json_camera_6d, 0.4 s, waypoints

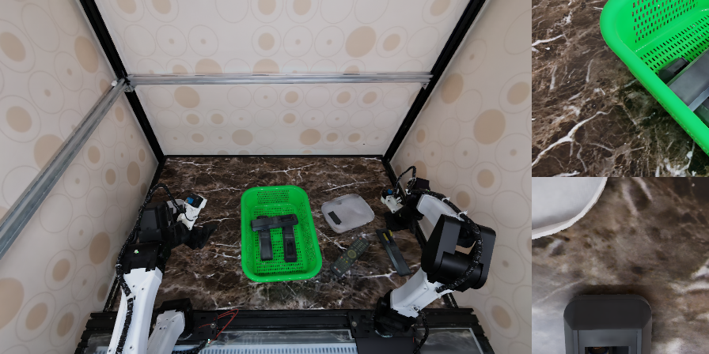R 471 186 911, -1 49 87, 98 -16 10, 9. L -190 139 743, 44 -15 88, 83 43 -35, 72. Camera 881, 1 -65 -76
{"right": {"position": [0.471, 0.186, 0.911], "rotation": [-0.191, -0.859, 0.475, 0.981, -0.161, 0.103], "gripper": 0.009}, "left": {"position": [-0.190, 0.139, 0.743], "rotation": [0.326, -0.892, -0.314, 0.834, 0.428, -0.347], "gripper": 0.072}}

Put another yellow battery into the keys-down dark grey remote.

{"right": {"position": [0.471, 0.202, 0.927], "rotation": [-0.187, -0.834, 0.520, 0.982, -0.142, 0.126], "gripper": 0.000}, "left": {"position": [-0.190, 0.138, 0.743], "rotation": [0.327, -0.891, -0.316, 0.835, 0.429, -0.344], "gripper": 0.073}}
